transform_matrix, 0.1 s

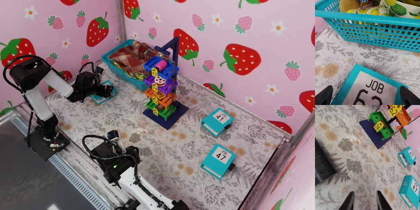R 138 -127 162, 75 30 -59, 63 -58 52, 33. L 370 331 63, 85 22 -48, 23 -97 -4, 95. Camera -173 -534 1025, 49 43 -76, 65 -76 -1
right matrix: 0.184 0.634 0.751 0.138 0.762 -0.575 0.298 -0.127 0.621 0.518 -0.589 0.162; gripper: 0.033
left matrix: 0.477 0.228 0.849 0.370 0.077 -0.973 0.219 0.331 0.876 -0.039 -0.482 0.063; gripper: 0.095

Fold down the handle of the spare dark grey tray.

right matrix: 0.114 0.651 0.751 0.124 0.806 -0.502 0.313 -0.101 0.581 0.569 -0.582 0.169; gripper: 0.032
